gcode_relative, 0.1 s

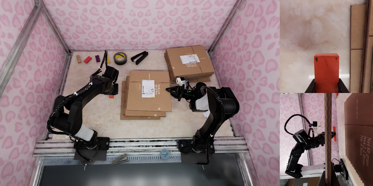R 309 -137 128, 24 97 -4, -8 -2 -100, 6. L 311 215 85, 33 1 -94, 2 -100 -1, 29. Camera -158 34 941, 48 0 -88, 3 -100 1

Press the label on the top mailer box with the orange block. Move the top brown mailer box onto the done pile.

T1 G91 G1 X0.0 Y0.0 Z0.0 A-0.2 B0.1 C-0.1 S0.0
T2 G91 G1 X0.0 Y0.0 Z0.0 A0.0 B0.0 C0.0 S12.4
